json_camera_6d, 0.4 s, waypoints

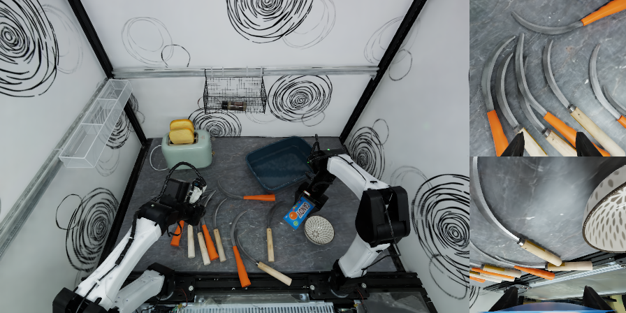R 262 202 811, -34 81 47, 72 55 -43, 57. L -136 201 786, 33 20 92, 87 32 -38, 43. Camera 883, 0 -65 -76
{"right": {"position": [0.262, 0.202, 0.811], "rotation": [0.607, -0.188, 0.772, 0.716, 0.551, -0.428], "gripper": 0.057}, "left": {"position": [-0.136, 0.201, 0.786], "rotation": [0.373, -0.925, 0.068, 0.869, 0.322, -0.376], "gripper": 0.043}}

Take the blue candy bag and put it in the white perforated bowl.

{"right": {"position": [0.350, 0.237, 0.801], "rotation": [0.489, -0.246, 0.837, 0.831, 0.423, -0.361], "gripper": 0.017}, "left": {"position": [-0.218, 0.236, 0.814], "rotation": [0.173, -0.933, 0.315, 0.975, 0.117, -0.187], "gripper": 0.034}}
